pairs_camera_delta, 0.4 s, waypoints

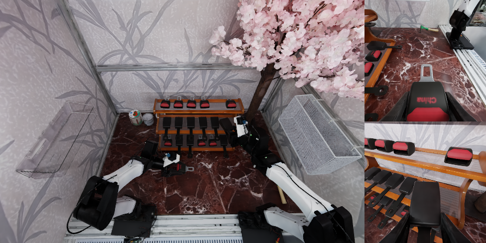R 246 41 796, -35 -47 81, 93 -30 24, 46. L -11 239 800, 93 28 24, -5 75 -66, 51. Camera 905, -1 -63 -77

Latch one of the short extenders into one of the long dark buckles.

R: position x=-41 y=+94 z=-26 rotation rx=+0.1 ry=-22.6 rz=-27.6 grip=-46 | L: position x=+2 y=-4 z=-3 rotation rx=+1.4 ry=+0.2 rz=-0.2 grip=-42
